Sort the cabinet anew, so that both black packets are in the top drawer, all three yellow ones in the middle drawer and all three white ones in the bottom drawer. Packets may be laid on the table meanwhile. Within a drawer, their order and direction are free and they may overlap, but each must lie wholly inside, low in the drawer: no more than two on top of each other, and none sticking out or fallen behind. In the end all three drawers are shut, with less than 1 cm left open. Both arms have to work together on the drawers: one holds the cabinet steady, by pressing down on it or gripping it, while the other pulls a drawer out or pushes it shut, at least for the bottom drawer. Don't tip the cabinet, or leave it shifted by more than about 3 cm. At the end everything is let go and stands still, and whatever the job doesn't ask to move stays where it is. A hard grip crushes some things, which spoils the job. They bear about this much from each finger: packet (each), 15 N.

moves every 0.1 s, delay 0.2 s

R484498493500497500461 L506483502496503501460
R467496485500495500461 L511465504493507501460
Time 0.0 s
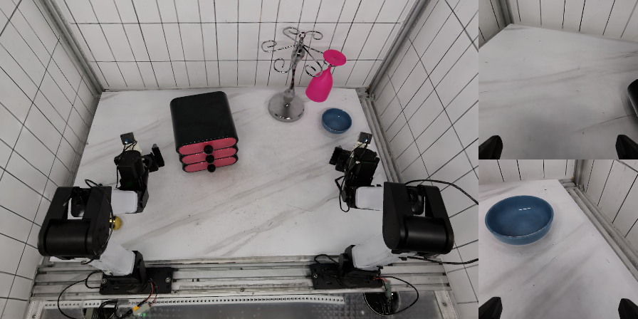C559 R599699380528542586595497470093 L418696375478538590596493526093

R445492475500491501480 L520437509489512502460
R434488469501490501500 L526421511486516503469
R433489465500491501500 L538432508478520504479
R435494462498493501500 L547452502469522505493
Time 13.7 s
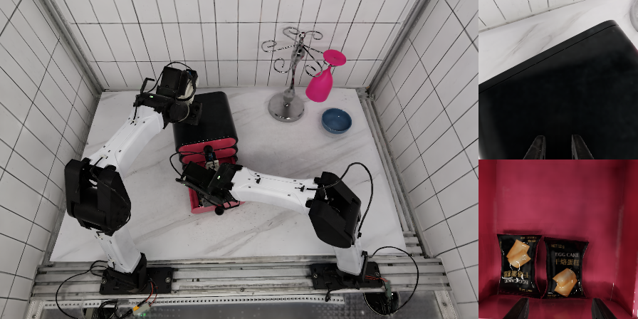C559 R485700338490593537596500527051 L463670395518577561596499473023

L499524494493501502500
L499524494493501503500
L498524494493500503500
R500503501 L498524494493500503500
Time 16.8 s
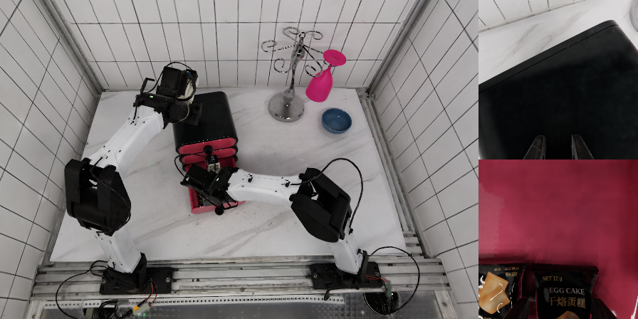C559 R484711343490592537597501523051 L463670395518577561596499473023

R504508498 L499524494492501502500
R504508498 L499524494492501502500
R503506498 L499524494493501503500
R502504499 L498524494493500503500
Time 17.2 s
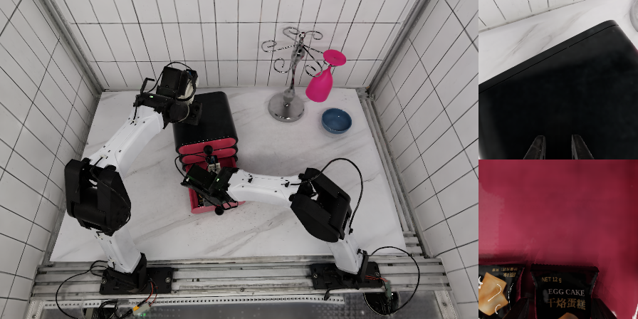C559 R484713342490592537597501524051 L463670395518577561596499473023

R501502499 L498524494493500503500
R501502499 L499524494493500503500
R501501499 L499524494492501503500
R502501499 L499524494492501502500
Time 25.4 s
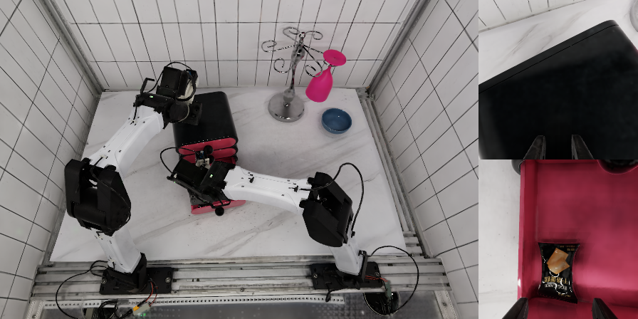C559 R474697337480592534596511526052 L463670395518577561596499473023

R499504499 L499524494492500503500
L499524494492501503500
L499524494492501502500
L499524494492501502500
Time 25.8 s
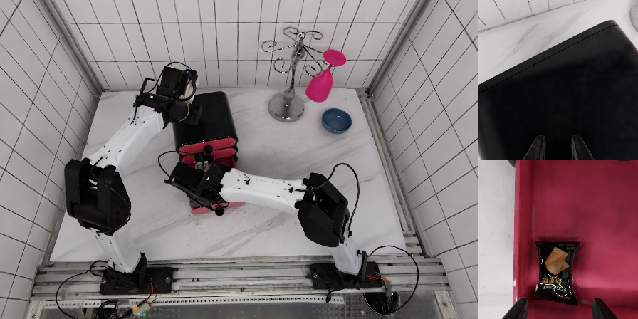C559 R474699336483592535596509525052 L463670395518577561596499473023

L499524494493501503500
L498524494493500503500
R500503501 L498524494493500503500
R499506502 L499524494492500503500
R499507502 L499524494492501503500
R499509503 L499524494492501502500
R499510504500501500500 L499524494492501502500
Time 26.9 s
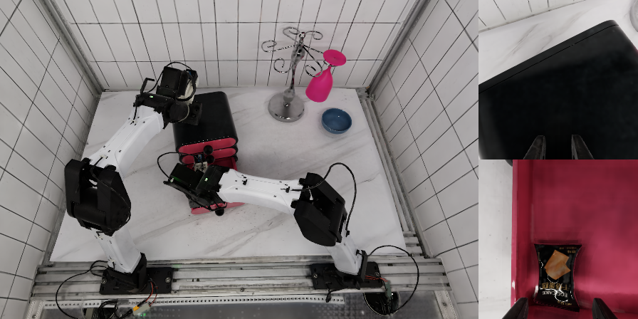C559 R474702337484592535597508525052 L463670395518577561596499473023

R500510505 L499524494492501503500
R500509506 L499524494492501502500
R499507506 L499524494492501502500
R499508506501501500500 L499524494493501503500
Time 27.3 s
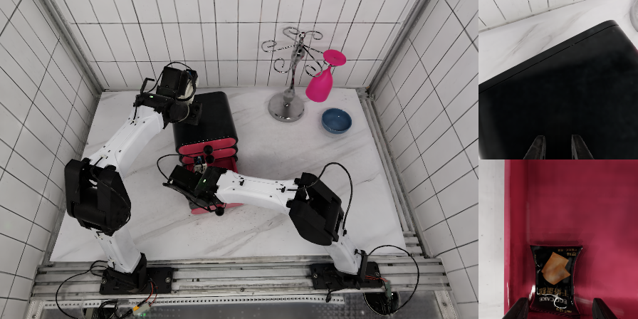C559 R474704337485593534597506525052 L463670395518577561596499473023

R501511506 L498524494493500503500
R501511506 L498524494493500503500
R500510506 L499524494493500503500
R499510506 L499524494492501503500
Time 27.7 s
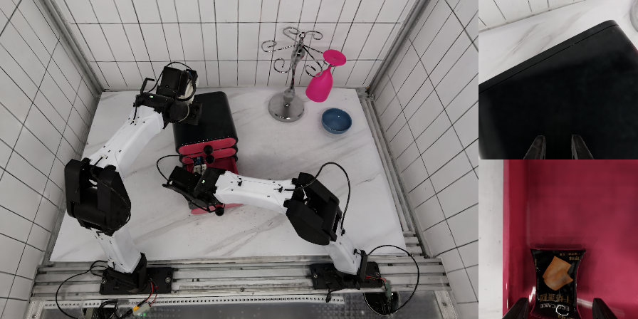C559 R473706337485593535597506525052 L463670395518577561596499473023

R500510506 L499524494492501502500
R499511506 L499524494492501502500
R499511505 L499524494493501503500
R499510505 L498524494493500503500
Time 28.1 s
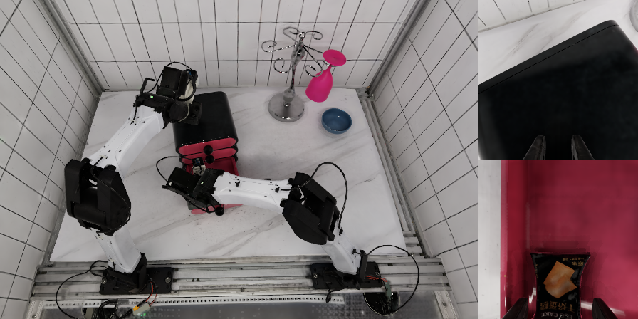C559 R472708338485593535597506525052 L463670395518577561596499473023

R500510505 L498524494493500503500
R500510505 L499524494492500503500
R500509504 L499524494492501503500
R504510504501502497500 L499524494492501502500
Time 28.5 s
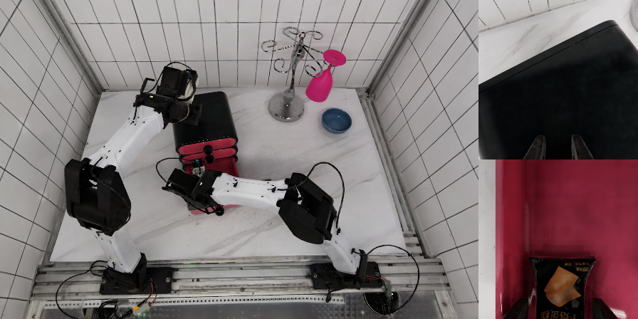C559 R471710338485593535597506525052 L463670395518577561596499473023

R508511504501503494500 L499524494492501502500
R509510504501503493500 L499524494493500503500
R507505504501503495500 L498524494493500503500
R506502503501502497500 L498524494493500503500
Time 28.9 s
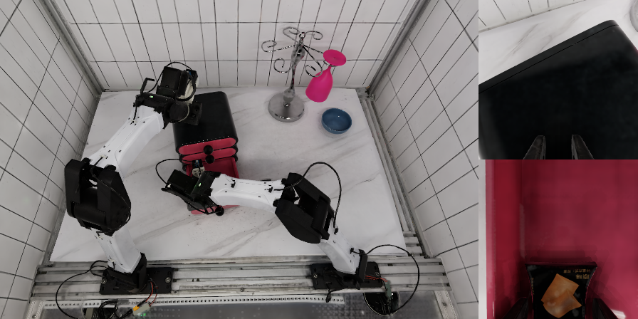C559 R472713339489593536597502523052 L463670395518577561596499473023

R505501503 L499524494492501503500
R504501502 L499524494492501502500
R503502502 L499524494492501502500
R503502502 L499524494493501503500
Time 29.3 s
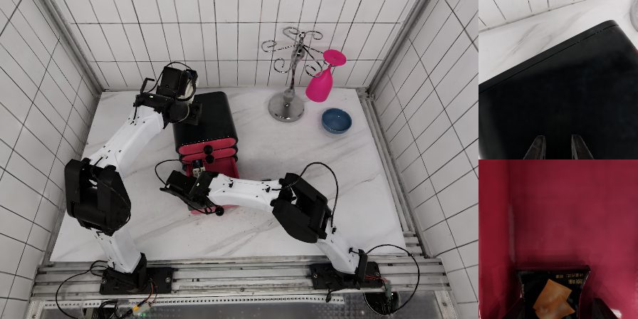C559 R473713340491592537598500522052 L463670395518577561596499473023

R502501501 L498524494493500503500
R502501500 L498524494493500503500
L499524494492501503500
L499524494492501503500
L499524494493501502500
L499524494493501503500
L499524494493500503500
R501501500499500500495 L498524494493500503500
R501501500499500500495 L499524494492501503500
R500501499499500500495 L499524494492501502500
R500501499499500500495 L499524494492501502500
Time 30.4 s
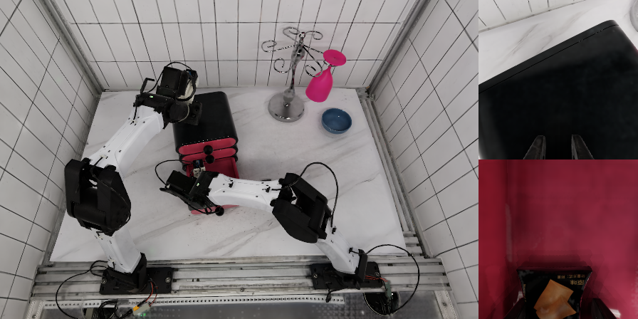C559 R473713340492592538598500522049 L463670395518577561596499473023

R500501499499500500495 L499524494493501503500
R500501499500500500495 L498524494493500503500
R500501500500500500495 L498524494493500503500
R500501499500500500495 L499524494493500503500
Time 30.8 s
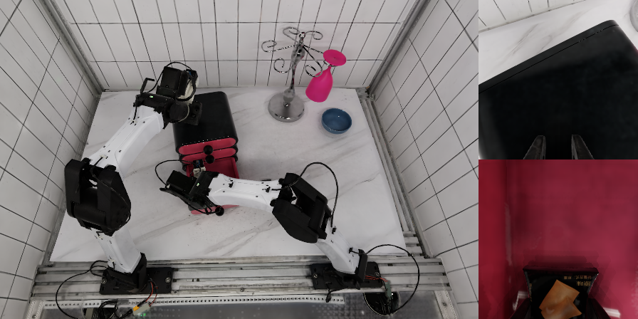C559 R473713340492592537598500522042 L463670395518577561596499473023

L499524494492501503500
L499524494492501502500
L499524494492501502500
L499524494493501503500
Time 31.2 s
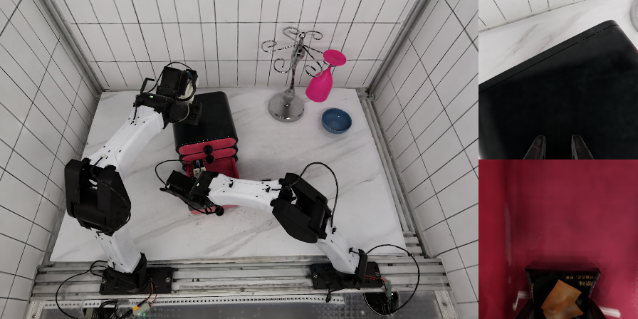C559 R473714340492592538598500522038 L463670395518577561596499473023

L498524494493500503500
L498524494493500503500
L499524494492500503500
L499524494492501503500
L499524494492501502500
L499524494492501502500
L499524494493501503500
L498524494493500503500
R507484502 L498524494493500503500
R513468503502500501500 L499524494492500503500
R526447505504500501500 L499524494492501503500
R538427507505500502500 L499524494492501502500
R556433511504499502500 L499524494492501502500
R570451514502498502500 L499524494493501503500
R580476516500498500500 L498524494493500503500
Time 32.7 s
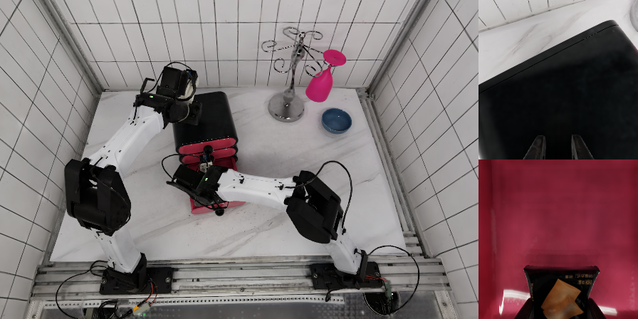C559 R481704341492592539598500520038 L463670395518577561596499473023

R577489518498497500500 L498523494493500503500
R568494519500495503500 L499523494493500503500
R563495520502493505500 L499523494493501502500
R558500523505493507500 L499523494493501502500
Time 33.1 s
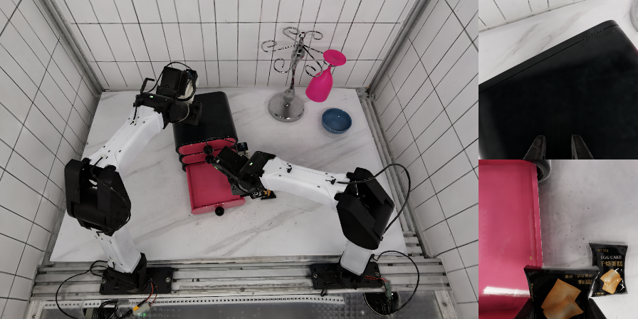C559 R510699347498593537599495516038 L463670395518577561596499473023

R553505526507492507500 L499523494493501502500
R541511525508492507500 L499523494493500503500
R530514523508491507500 L498523494493500503500
R512515518507491507500 L498523494493500503500
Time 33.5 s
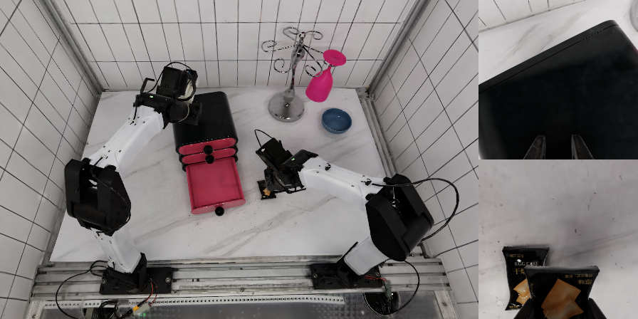C559 R538707353499594534599496514038 L463670395518577561596499473023

R500514515506492506500 L499523494493501502500
R491508513506493506500 L499523494493501502500
R489507511504495505500 L499523494493501502500
R490501509504496504500 L499523494493500503500
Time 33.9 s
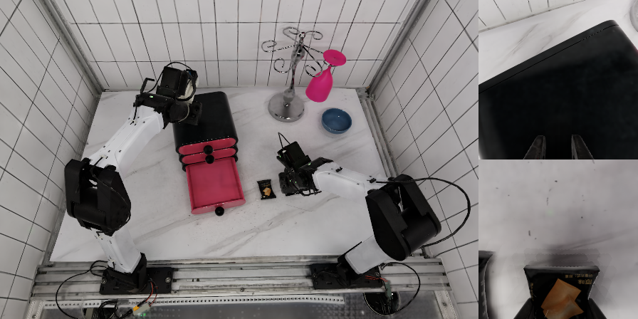C559 R544715354496594534598497517038 L463670395518577561596499473023

R491496510504497504500 L498523494493500503500
R492493509504497504500 L498523494493500503500
R492493508503497504500 L499523494493501502500
R493494507503497503500 L499523494493501502500
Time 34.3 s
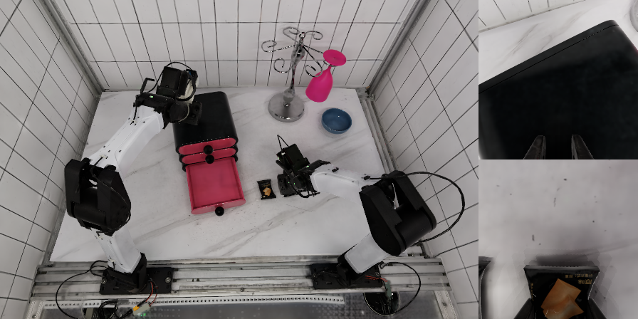C559 R543717355495594535598498519038 L463670395518577561596499473023

R494494507503497503500 L499523494493501502500
R495494506503498502500 L499523494493500503500
R496495505 L498523494493500503500
R498495504 L498523494493500503500
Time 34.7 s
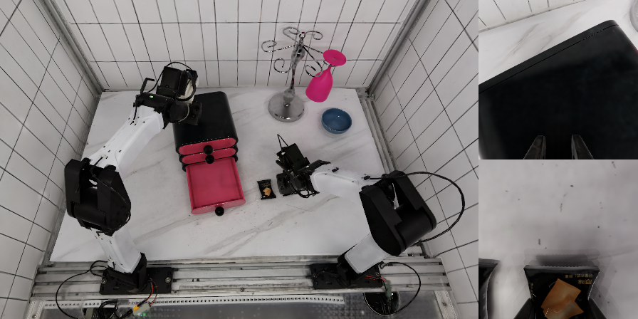C559 R542717356492593536598500522038 L463670395518577561596499473023

R498496503 L499523494493501502500
R499496502 L499523494493501502500
R499496502 L499523494493501502500
R499496502 L499523494493500503500
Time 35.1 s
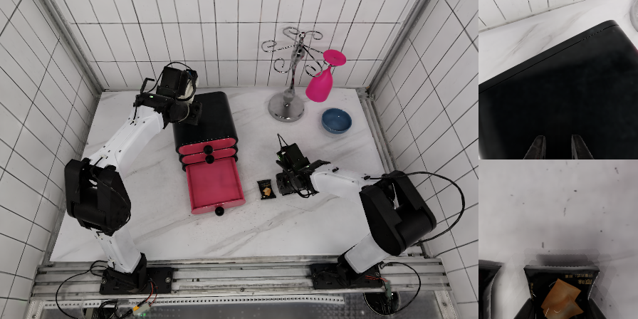C559 R542717356491593536598500522038 L463670395518577561596499473023

R499496502 L498523494493500503500
R499496502 L498523494493500503500
R499496502 L499523494493501502500
R499497502 L499523494493501502500
R499498501 L499523494493501502500
L499523494493500503500
L498523494493500503500
L498523494493500503500
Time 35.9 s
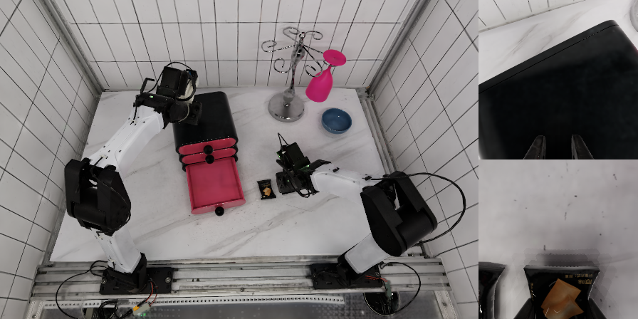C559 R541716357491592537598501522038 L463670395518577561596499473023

R500500500499500500515 L499523494493501502500
R501500500499500500515 L499523494493501502500
R500500500499500500509 L499523494493501502500
R501501498 L499523494493500503500
R499486497500500500500 L498523494493500503500
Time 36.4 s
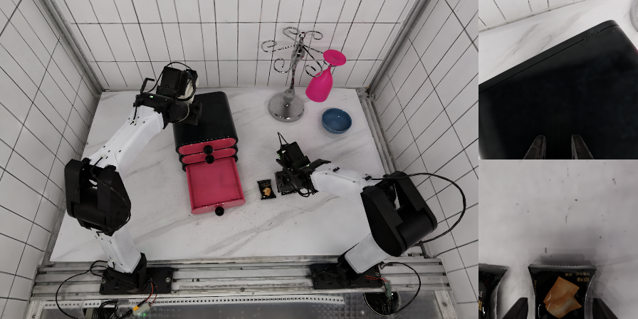C559 R541715357491592538597501522052 L463670395518577561596499473023

R496469497502500500500 L498523494493500503500
R477453493512500502500 L499523494493501502500
R461446489520500504500 L499523494493501502500
R446452482526501504500 L499523494493501502500
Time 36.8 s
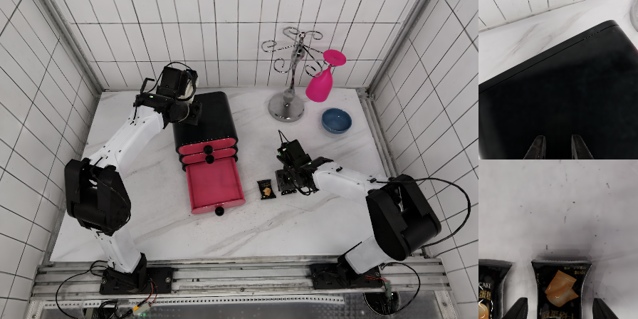C559 R540707357489590542598501522052 L463670395518577561596499473023

R445458484530504505500 L499523494493500503500
R443464492533507505500 L498523494493500503500
R442465499535509507500 L499523494493500503500
R438470509536510508500 L499523494493501502500
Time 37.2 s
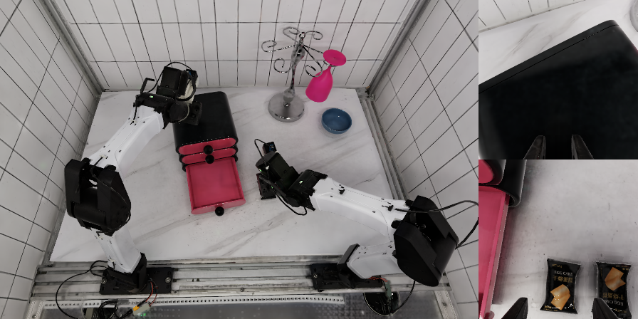C559 R521693349480577560595501530052 L463670395518577561596499473023

R432472516536510509500 L499523494493501502500
R430473523535509510500 L499523494493501502500
R430472526533508511500 L499523494493500503500
R443474535527507510500 L498523494493500503500
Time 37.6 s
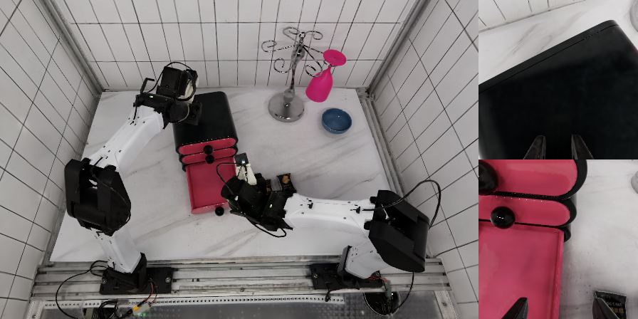C559 R499687347477555581596497529052 L463670395518577561596499473023

R455477541522506508500 L498523494493500503500
R473482541515504506500 L499523494493501502500
R485488540510504503500 L499523494493501502500
R495495532506503501500 L499523494493501502500
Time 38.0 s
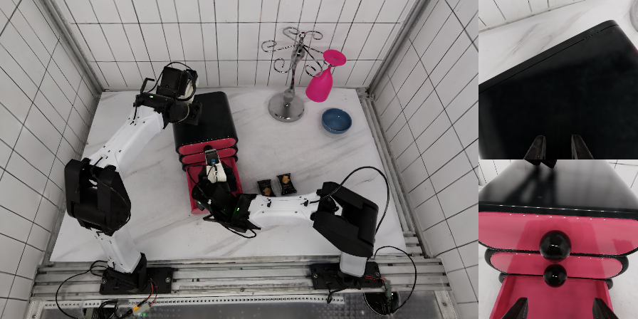C559 R479682356475532591597499526052 L463670395518577561596499473023

R495500523504501500500 L499523494493500503500
R494506512 L498523494493500503500
R494508506 L498523494493500503500
R495508503 L499523494493501502500
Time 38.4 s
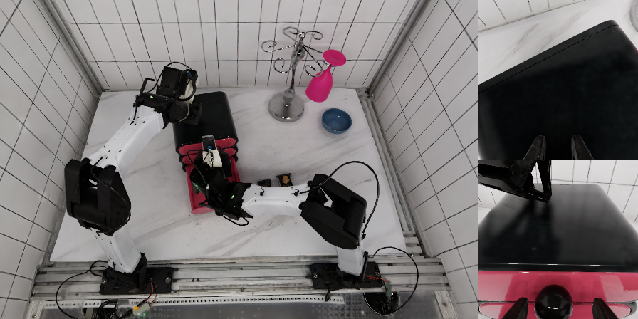C559 R477678366478526594597500523052 L463670395518577561596499473023

R496507503 L499523494493501502500
R496507503 L499523494493501502500
R496507503 L499523494493500503500
R497507502 L499523494493500503500
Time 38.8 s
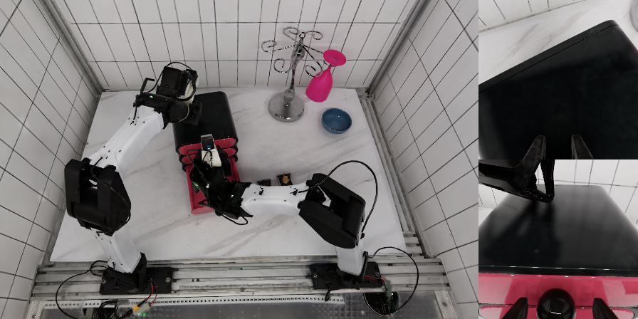C559 R477679366477526594597500523052 L463670395518577561596499473023

R499504501 L498523494493500503500
L499523494493501502500
L499523494493501502500
L499523494493501502500
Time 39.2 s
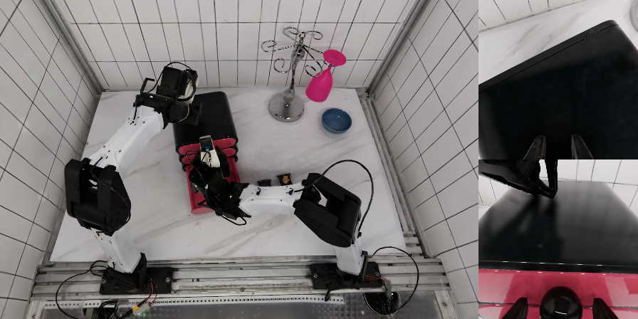C559 R476680366477525594597499524052 L463670395518577561596499473023

L499523494493500503500
L498523494493500503500
R501501500500500500495 L499523494493500503500
R501501500500500500495 L499523494493501502500
R501501500500500500490 L499523494493501502500
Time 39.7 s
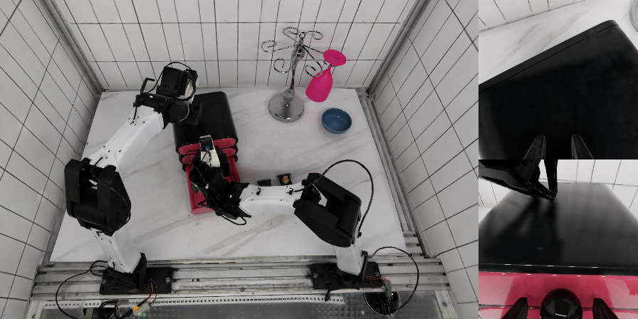C559 R476680367477525594597500524052 L463670395518577561596499473023

R501501500500500500490 L499523494493501502500
R501502500500500500490 L499523494493500503500
R501502500500500500490 L498523494493500503500
R501502499499500499490 L498523494493500503500
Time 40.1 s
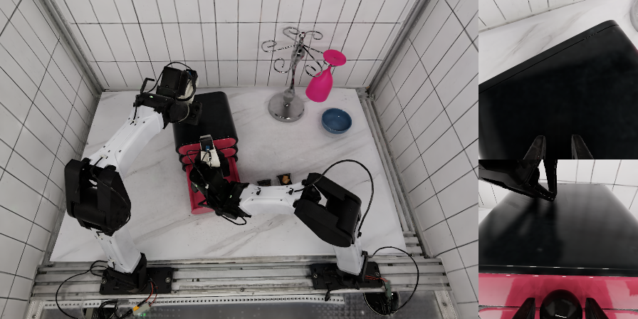C559 R476680367477525594597500524039 L463670395518577561596499473023

R501503499499500499490 L499523494493501502500
R502503484499500499490 L499523494493501502500
R505503470498500499495 L499523494493501502500
R510503455498500499495 L499523494493500503500
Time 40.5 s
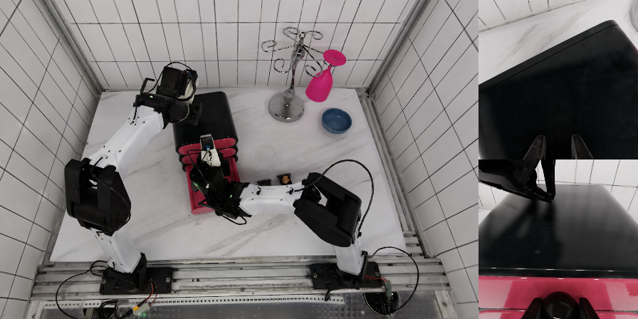C559 R476680367477524594597501523030 L463670395518577561596499473023

R512503444498501499495 L498523494493500503500
R513503441497501498505 L498523494493500503500
R512502441497501498500 L499523494493501502500
R513502443497500498500 L499523494493501502500
